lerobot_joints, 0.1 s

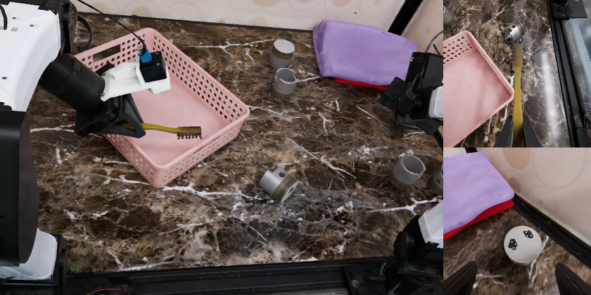R joints -13 94 43 11 28 21, 382 -469 84, 56 -60 -58, -73 -68 0, 86. L joints -4 72 63 -76 45 84, 195 169 197, 0 -71 -71, -100 0 1, 10. Camera -251 195 703, 61 -23 -76, -13 -97 19
{"right_j1.pos": -12.6, "right_j2.pos": 93.6, "right_j3.pos": 42.9, "right_j4.pos": 10.6, "right_j5.pos": 27.7, "right_j6.pos": 21.1, "right_grip.pos": 96, "left_j1.pos": -4.3, "left_j2.pos": 72.0, "left_j3.pos": 62.7, "left_j4.pos": -76.4, "left_j5.pos": 45.1, "left_j6.pos": 83.5, "left_grip.pos": 11}

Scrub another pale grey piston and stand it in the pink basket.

{"right_j1.pos": -16.8, "right_j2.pos": 94.5, "right_j3.pos": 43.2, "right_j4.pos": 11.5, "right_j5.pos": 24.8, "right_j6.pos": 18.8, "right_grip.pos": 97, "left_j1.pos": -4.3, "left_j2.pos": 72.0, "left_j3.pos": 62.7, "left_j4.pos": -76.4, "left_j5.pos": 45.1, "left_j6.pos": 83.5, "left_grip.pos": 0}
